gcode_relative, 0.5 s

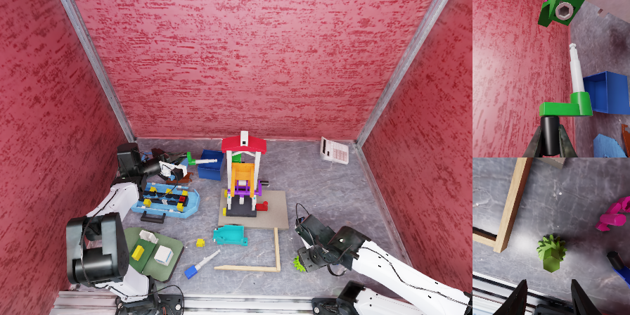R 133 -196 96, 19 7 -98, 36 -93 0, 45. L 434 243 241, 66 -71 -23, -38 -5 -92, 17. Camera -122 37 898, 65 1 -76, 2 -100 1

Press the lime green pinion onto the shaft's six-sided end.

T1 G91 G1 X0.0 Y0.0 Z0.0 A0.0 B0.0 C0.0 S45.2
T2 G91 G1 X3.4 Y-10.7 Z1.1 A0.5 B-1.4 C-1.0 S0.0
